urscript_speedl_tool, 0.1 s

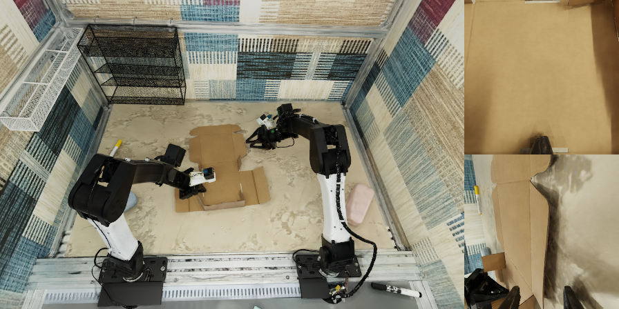R 100 851 645, -84 55 2, 55 84 5, 36. L -88 866 433, 63 77 8, 11 2 -99, 0. Camera 882, 2 82 57, 100 -3 0

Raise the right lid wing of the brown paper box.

speedl(in_tool([-0.007, -0.046, 0.074, 0.00, 0.00, 0.00]), a=5) # right
rq_move(154) # right
speedl(in_tool([-0.002, 0.004, 0.001, 0.00, 0.00, 0.00]), a=5) # left
rq_move(255) # left
